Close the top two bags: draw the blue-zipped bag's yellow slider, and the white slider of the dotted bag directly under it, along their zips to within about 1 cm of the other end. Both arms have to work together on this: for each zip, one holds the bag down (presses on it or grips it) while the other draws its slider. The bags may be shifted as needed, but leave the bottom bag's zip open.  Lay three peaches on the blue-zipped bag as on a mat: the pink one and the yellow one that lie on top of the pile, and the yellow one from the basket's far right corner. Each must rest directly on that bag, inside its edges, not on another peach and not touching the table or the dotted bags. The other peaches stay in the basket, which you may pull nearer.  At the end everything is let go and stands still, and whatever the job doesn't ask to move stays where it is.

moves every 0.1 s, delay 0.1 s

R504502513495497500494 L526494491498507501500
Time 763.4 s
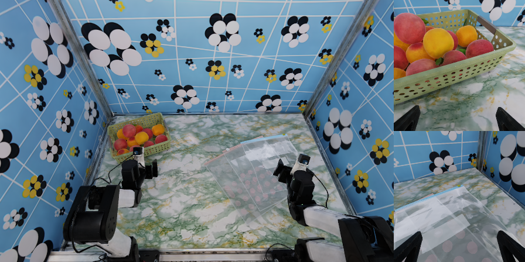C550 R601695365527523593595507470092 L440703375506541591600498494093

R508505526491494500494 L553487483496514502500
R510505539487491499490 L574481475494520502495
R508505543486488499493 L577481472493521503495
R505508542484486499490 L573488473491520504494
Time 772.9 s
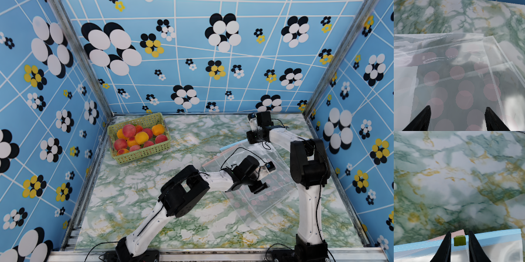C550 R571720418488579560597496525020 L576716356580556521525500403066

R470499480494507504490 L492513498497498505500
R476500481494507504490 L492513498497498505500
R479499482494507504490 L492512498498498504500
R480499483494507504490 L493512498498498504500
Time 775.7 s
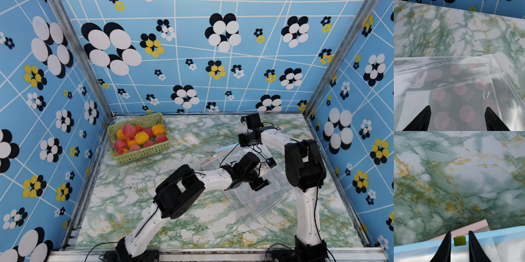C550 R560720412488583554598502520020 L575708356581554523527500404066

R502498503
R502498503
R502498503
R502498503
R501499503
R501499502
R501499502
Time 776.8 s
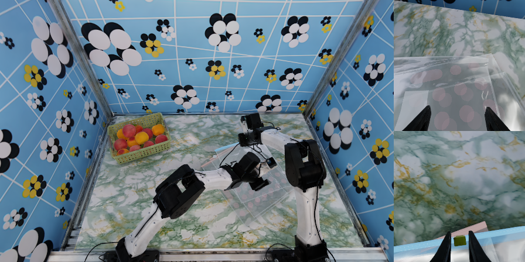C550 R560720412488582556598501520020 L575708356581554523527501404066

R500500500500500500514 L472502501498491501500
R500500500500500500511 L459503501497487502508
L455499503497485501508
L455495507498483499509
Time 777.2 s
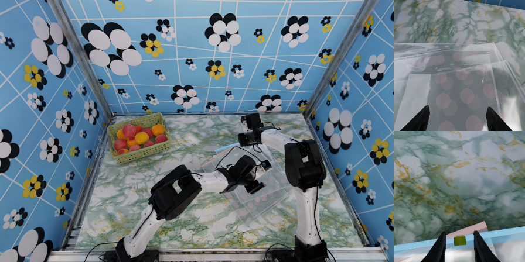C550 R560720412488582556598501520033 L568710354578557527532500405071

L453495510499482499505
R500500500500497500500 L454499510499482499507
R500500499500494500500 L456503509498482500505
R500500499500492500500 L467511508498486499500
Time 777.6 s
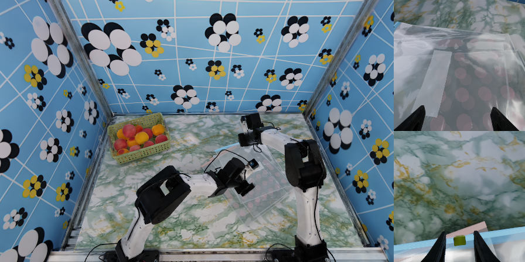C550 R561720412488582556598501520033 L555708354572558538546500411081

R499500498500491500500 L476519507498489499500
R496500498499489501500 L485523505499493499500
R495500497499488501500 L489525503499495499500
R495500497499491502500 L490528502498496500500
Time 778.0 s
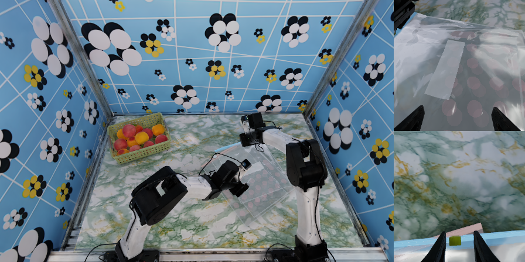C550 R562720413485582555596499527033 L549710355570556544553500415082

R495501497499494502500 L489532500497497501500
R495501497499496502500 L488535498496497502500
R495501497499496501500 L487535498496498503500
R495501497499497501500 L489530499497498502500
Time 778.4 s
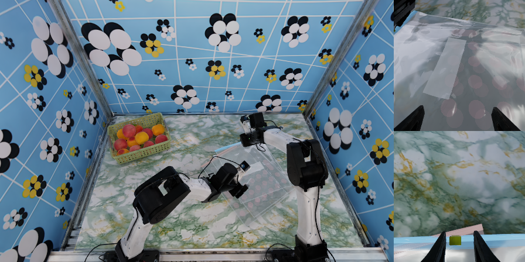C550 R562720413483582555595500531033 L549713355571555545554500416082

R496501497 L489525499497498502500
R497501497 L489522499497498503500
R498501498 L490521499496498503500
R499501498 L489521499496498503500
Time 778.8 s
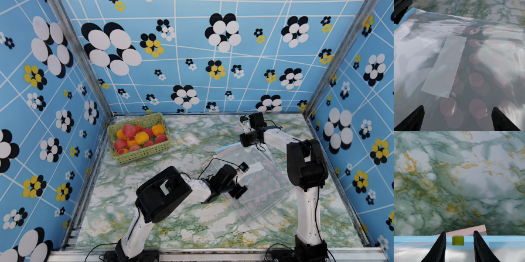C550 R561720412481582554594501533033 L549715355571554545554500416082

R499501498 L489521499496498503500
R500501498 L490520499496498503500
R500501498 L494514499497498502500
L494514497497499503500
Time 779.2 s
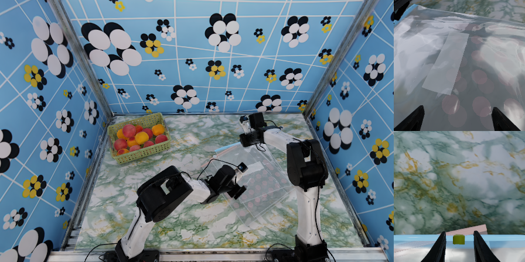C550 R561720412480582554594501533033 L548716356571554546555499416082

L493514496497499504500
L493514496497499504500
L494513496497499504500
L494513496497499504500
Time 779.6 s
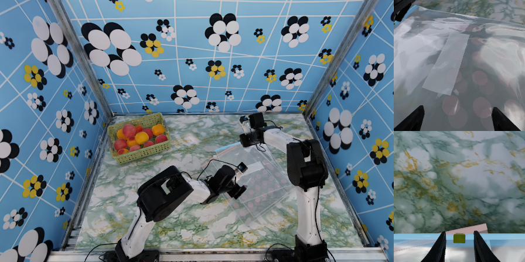C550 R561720412481582553594501533033 L548716356571553546555499416082

L494513496497500504500
L494513496497500504500
L494512496497500504500
L494512496497500504500
L495511497497500504500
L495511497497500504500
L495510497497500503500
L495510497497500503500
L495510497497500503500
L495510497497500503500
L495510497497500504500
L495510497497500504500
L495510497497500503500
L495510497497500503500
R500499500500500500477 L495510497497500503500
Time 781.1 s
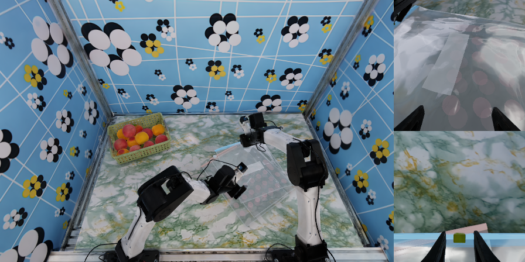C550 R561720412481582553594501533033 L548716356571553546555499416082

R500499500500500500477 L495510497497500503500
R500499500500500500487 L495510497497500503500
R500499500500500500492 L495510497497500504500
R501500500500500500492 L495510497497500503500
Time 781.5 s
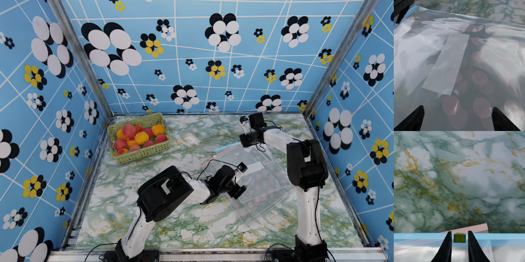C550 R561720412480582553594501533019 L548716356571553546555499416082

R501500500500500500492 L495510497497500503500
R496498499 L495510497497500503500
R492497497 L495510497497500504500
R490496496 L495510497497500503500
R487496495 L495510497497500503500
R482496494 L495510497497500503500
R479496493 L495510497497500503500
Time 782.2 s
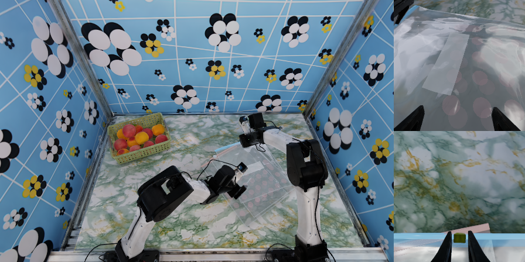C550 R560720412480582553594501533019 L548716356571553546555499416082

R478496492 L495510497497500504500
R476496492 L495510497497500504500
R475497491 L495510497497500504500
R474497491 L495510497497500504500
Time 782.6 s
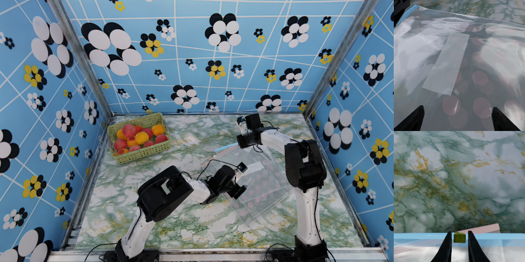C550 R557720411481582553594500534019 L548716356571553546555499417082

R475497491 L495510497497500504500
R476497491 L495510497497500504500
R479497493 L495510497497500504500
R484497494 L495510497497500504500
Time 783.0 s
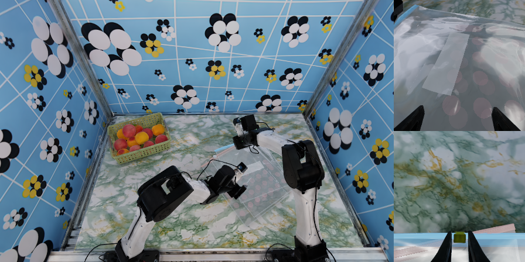C550 R552720409481582553594500534019 L548716356571553546555499417082

R488497496 L495510496497500504500
R490497496 L495510496497500504500
R492496497 L495510496497500504500
R493496497 L495510496497500504500
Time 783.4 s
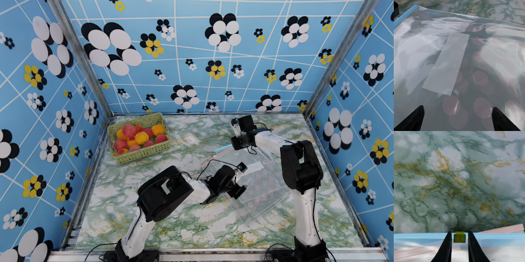C550 R550720408481582553594500534019 L548716356571553546555499417082

R494496498 L495510496497500504500
R495496498 L495510497497500504500
R497497499 L495511496497500504500
R498497499 L495510496497500504500
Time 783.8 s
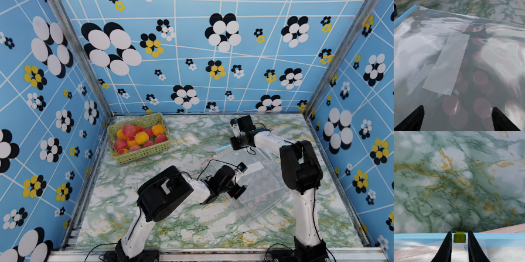C550 R549720408481582553594500534019 L548716356571553546555499417082

R499498500 L495510496497500504500
L495510496497500504500
L495510496497500504500
L495510496497500504500
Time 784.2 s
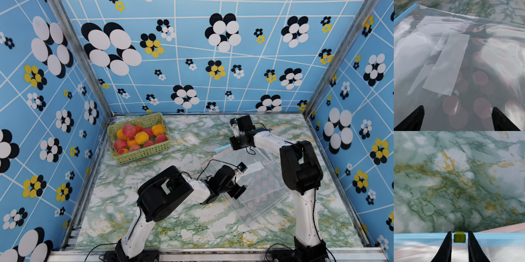C550 R548719407481582553594501533019 L548716356571553546555499417082

L495510496497500504500
L495510496497500504500
L495510496497500504500
L495510496497500504500
L495510496497500504500
L495510496497500504500
R495500499 L495510496497500504500
R490500497 L495510496497500504500
R484500496 L495510496497500504500
R480500494 L495510496497500504500
R477500493 L495510496497500504500
R475500493 L495510496497500504500
R474500493 L495510496497500504500
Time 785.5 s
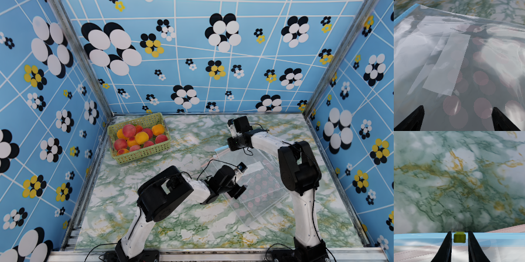C550 R545719406481582553594501533019 L548716356571553547555499417082

R474500493 L495510496497500504500
R474500493 L496510496497500504500
R474500493 L496510496497500504500
R474500494 L495510496497500503500
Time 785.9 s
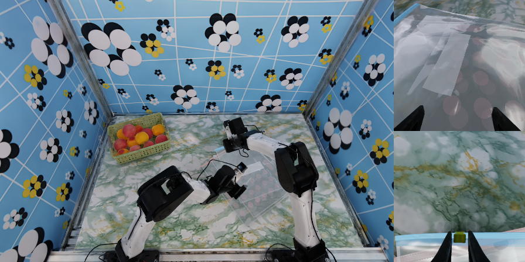C550 R539719404481582554594500533019 L548716356571553547556499417082

R474500494 L496510496497500503500
R474501494 L495510496497500504500
R473502494 L496510496497500504500
R473504494 L496510496497501504500
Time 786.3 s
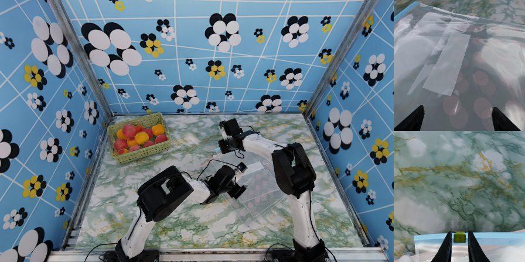C550 R534718402481582554594500533019 L548716356571553547556499417082

R473505495 L496510496497501504500
R475506495 L496510496497501504500
R476507496 L496510496497501504500
R480509498 L496510496497501504500
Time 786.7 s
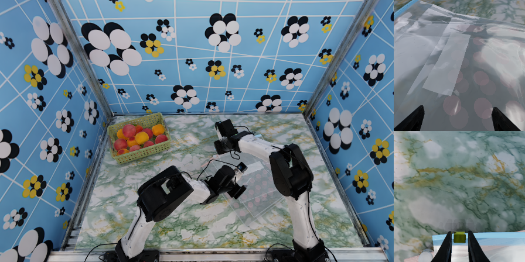C550 R529717400481582554594500533019 L548716356571553547556499417082

R482510499 L496510496497501504500
R486511501 L496510496497501504500
R489512502 L496510496497501504500
R490512503 L496510496497501504500
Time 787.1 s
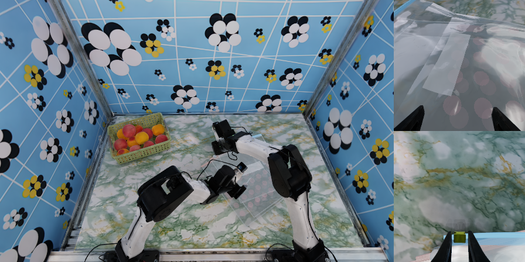C550 R526716399481582554594500533019 L548716356571553547556499417082

R490513503 L496510496497501504500
R490512503 L498498497499501501500
R490512503 L499486498500501499500
R491510502 L501474499502501497500
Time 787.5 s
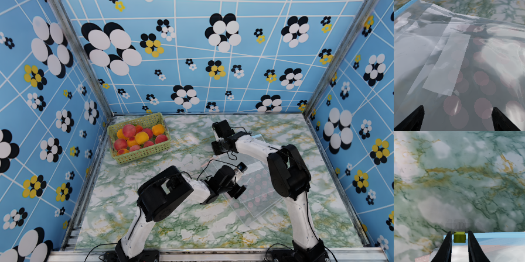C550 R526717399481583553594500533019 L548716356570553547556499417082

R492504501 L503463500504501495500
R496500502 L505464502504501495500
R500498503 L508465503505502493500
R503499504 L511465504506502492500
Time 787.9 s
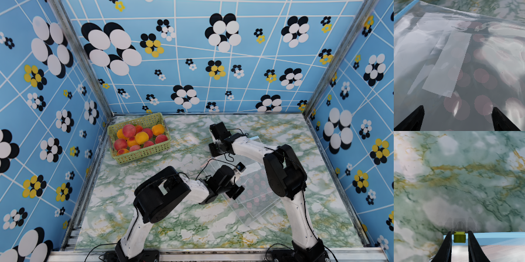C550 R523719398481583553594501533019 L545716356568557547557499418082

R504499504 L511465504506502492500
R503499504 L511464504506502492500
R503499504 L511465504506502492500
R502499503 L512466504506502492500
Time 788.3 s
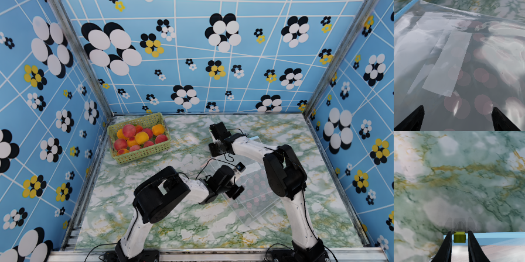C550 R523719398481583553594501533019 L545716355567557546557499418082

R502500502 L513466505506502491500
R502501500 L513467506507502491500
R503502499 L513471506506502492500
R503502499 L511477506505501493500
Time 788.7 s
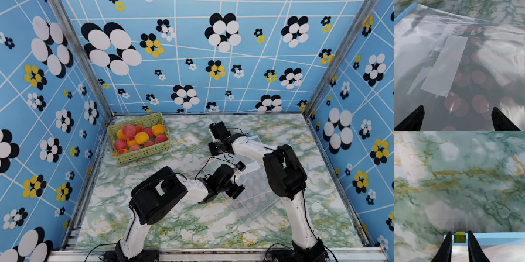C550 R522719399480582554594501533019 L545713355569556546557499418082

R503502498 L509485505504501495500
R503502498 L507489504503501496500
R502502498 L506492503503500498500
R501502497 L503496502
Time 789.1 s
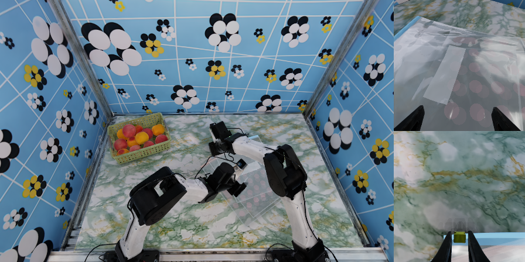C550 R522718400480582554594501533019 L547709356572551547556499417082

R501502498
R501502498 L499502501
R501502498 L499503501
L499502501
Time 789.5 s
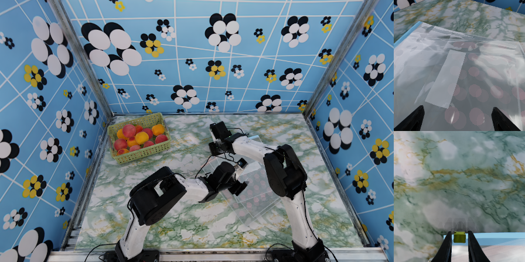C550 R523719399481582554594500533019 L548707357572549548556499417082

L498503500
L498503500
L498503500
L498503500
L499503499
L499503499
R500501499500500500514 L499503499
R500501499500500500505 L499503499
L499503499
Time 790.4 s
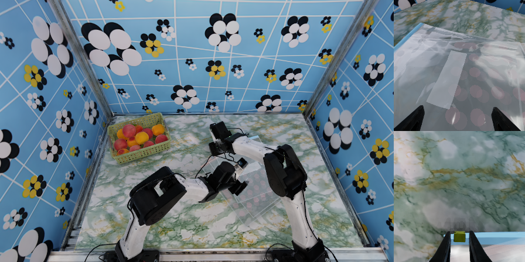C550 R523719399481582554594500533024 L548707357572549549556500417082

L499503499
L499502499
L499502499
hold
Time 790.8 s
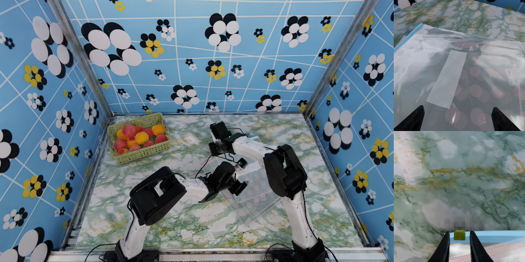C550 R523719399481582554594500533024 L548708357572550548556500417082

R500503501
R499506501
R499510502
R499512502
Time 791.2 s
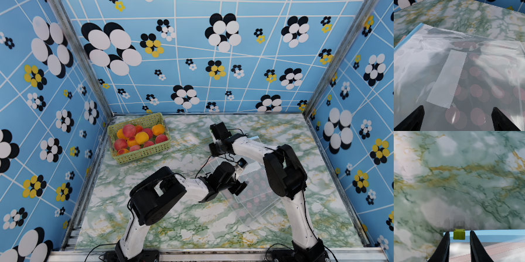C550 R523720399481582553594500533024 L548708357572550548556500417083

R499510502
R499507502
R500506501499500500486
R500506500499500499486
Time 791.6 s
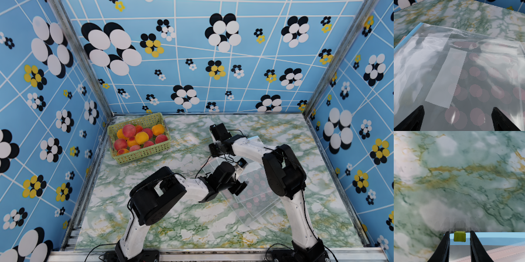C550 R523721399480582554594501534021 L548708357572550548556500417083

R501506500499500499491
R501506500499500499491
R500506499499500499492
R507506503
R515506507
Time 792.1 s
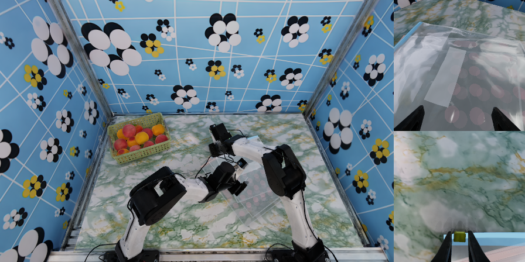C550 R523721400480581555594500534019 L548708357572550548556499417083

R521506510
R527506512
R528506512
R527506510497500499490
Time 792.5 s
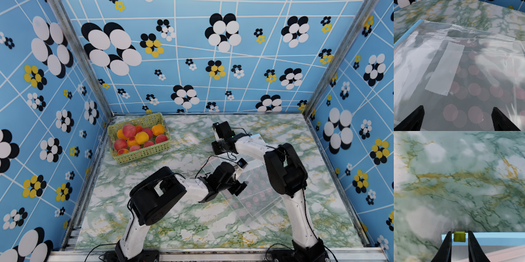C550 R527721404480580556594501533019 L548708357572550548556499417083

R525506509497500499490
R524506508497499499490
R522506507497499499490
R521506506497499499490
